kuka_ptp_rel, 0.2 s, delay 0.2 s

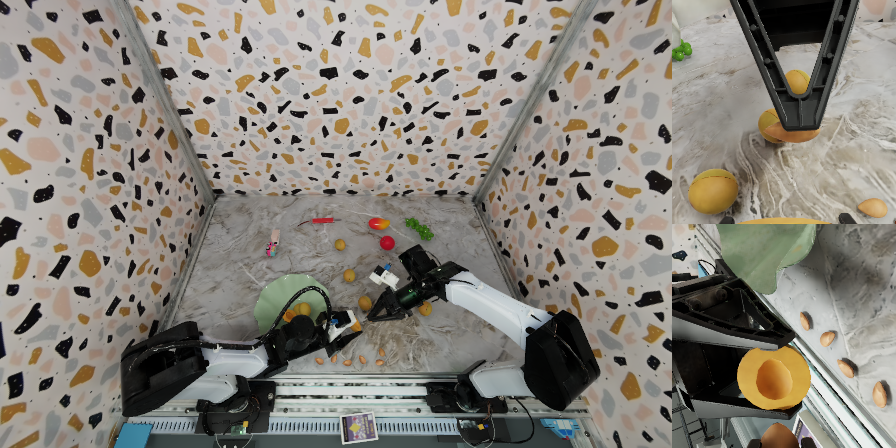R joints 30 80 51 -45 -56 20, 160 -55 148, -26 79 -55, 18 -52 -83, 16. L joints -62 73 11 46 3 7, 149 -3 117, 40 -88 -26, -92 -39 -11, 45. Camera -137 54 876, 65 -1 -76, 0 -100 1

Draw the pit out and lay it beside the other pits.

R: PTP_REL {A1 0.10, A2 -0.01, A3 0.08, A4 -0.20, A5 0.23, A6 0.02}
R: GRIP(13.7)
L: PTP_REL {A1 0.00, A2 0.22, A3 -0.23, A4 0.49, A5 -0.18, A6 -0.04}
L: GRIP(42.8)
